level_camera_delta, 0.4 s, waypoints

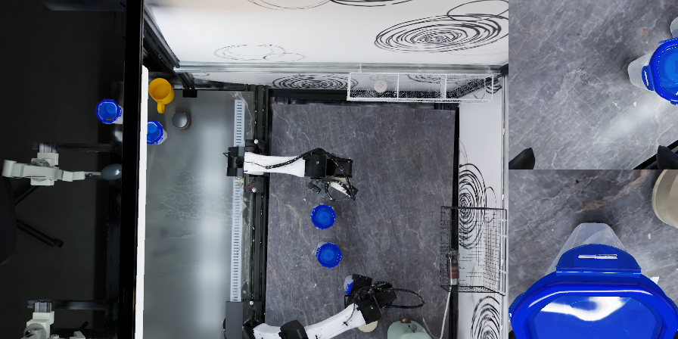R 335 1877 -397, -1 100 1, -24 1 -97, 88. L 238 1783 0, 29 93 -22, -59 -1 -81, 94. Camera 2016, -1 100 2, 100 1 0

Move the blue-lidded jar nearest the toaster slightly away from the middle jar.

R500502499499500501506 L497506480500510498501
